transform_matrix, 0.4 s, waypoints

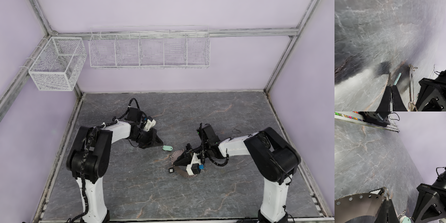R 251 14 71, -25 91 -32, 52 41 75, 2. L 362 86 55, 6 -73 -69, -8 -69 72, 1. Camera -119 62 871, 64 -1 -77, -2 -100 0
right matrix: -0.816 0.520 -0.254 0.251 -0.021 0.411 0.911 0.014 0.578 0.749 -0.324 0.071; gripper: 0.002
left matrix: 0.996 -0.076 0.057 0.362 -0.011 -0.688 -0.726 0.086 0.094 0.722 -0.685 0.055; gripper: 0.001

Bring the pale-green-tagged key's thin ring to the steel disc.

right matrix: -0.815 0.521 -0.254 0.251 -0.021 0.412 0.911 0.014 0.579 0.748 -0.325 0.071; gripper: 0.000
left matrix: 0.978 0.098 -0.182 0.304 -0.022 -0.826 -0.563 0.092 -0.206 0.554 -0.806 0.073; gripper: 0.000
